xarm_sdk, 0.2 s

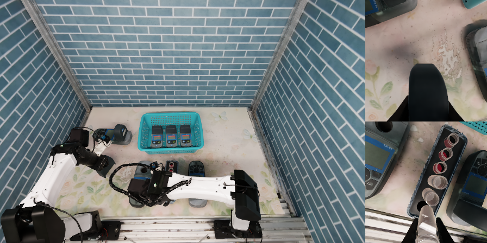R 124 3 145, 39 -4 -92, 34 -92 18, 23. L 258 304 131, 31 -15 -94, -42 -91 0, 41. Camera -131 -52 890, 64 -2 -76, -2 -100 1
right.set_servo_cartesian([124.1, 3.1, 144.9, 168.8, -20.2, 24.3])
right.set_gripper_position(210)
left.set_servo_cartesian([258.4, 304.0, 131.0, 180.0, -20.1, -25.0])
left.set_gripper_position(367)

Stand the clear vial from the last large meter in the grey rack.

right.set_servo_cartesian([124.9, 5.9, 134.2, 169.2, -20.2, 24.2])
right.set_gripper_position(111)
left.set_servo_cartesian([258.4, 304.0, 130.9, 179.9, -20.1, -25.0])
left.set_gripper_position(272)
